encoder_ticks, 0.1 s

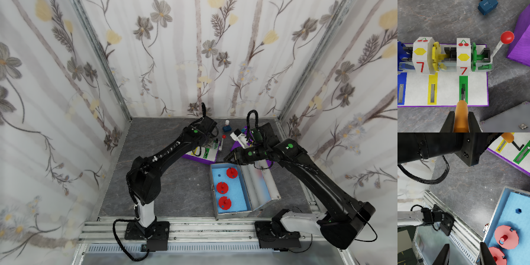R joints 32 72 79 -57 -32 27, 217 -62 296, 15 73 -67, 34 -67 -66, 32. L joints -40 106 96 -47 -9 -21, 384 28 202, 53 -20 -82, -31 -95 3, 15. Camera -127 73 901, 63 -1 -77, -1 -100 1
2413,2863,2945,1395,1682,2360,32,1595,3253,3138,1517,1942,1815,15

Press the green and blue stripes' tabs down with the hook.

2413,2863,2945,1395,1682,2360,32,1588,3276,3150,1512,1927,1809,0
